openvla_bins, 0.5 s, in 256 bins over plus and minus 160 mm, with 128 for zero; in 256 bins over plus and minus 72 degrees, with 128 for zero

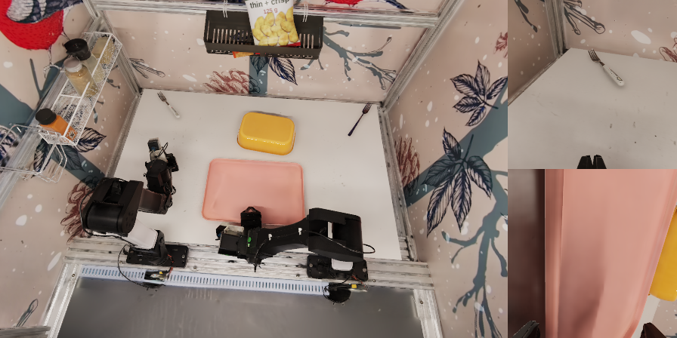R -10 172 967, -3 -39 92, -4 -92 -39, 64. L -341 -69 1010, -25 -73 63, 97 -21 14, 0. Camera 983, 2 -46 -89

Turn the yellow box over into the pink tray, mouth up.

127 131 123 128 128 129 188 128 128 128 128 128 128 0
